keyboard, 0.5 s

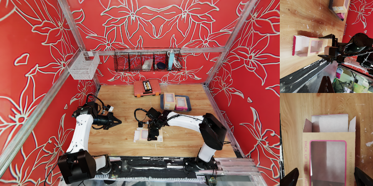R 33 804 326, -41 91 -9, 9 14 99, 93. L -154 647 338, 81 56 16, 55 -83 14, 0. Camera 868, -3 74 67, 100 4 0

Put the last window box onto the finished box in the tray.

R> s3
